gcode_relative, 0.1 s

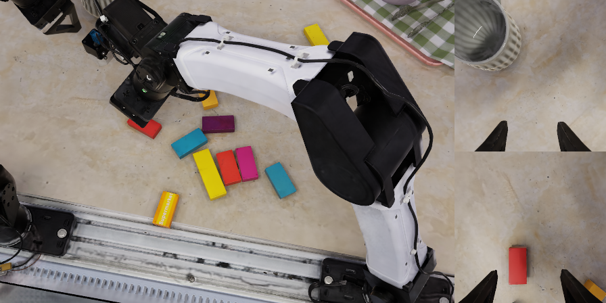R 241 138 78, 19 41 -89, 93 -37 3, 66. L 357 297 113, 29 -23 -93, -64 -77 -1, 50. Camera -111 -66 717, 40 6 -92, 17 -99 1

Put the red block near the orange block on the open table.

T1 G91 G1 X0.0 Y1.5 Z-2.6 A-0.2 B0.1 C0.0 S65.5
T2 G91 G1 X0.0 Y0.0 Z0.0 A0.0 B0.0 C0.0 S48.6
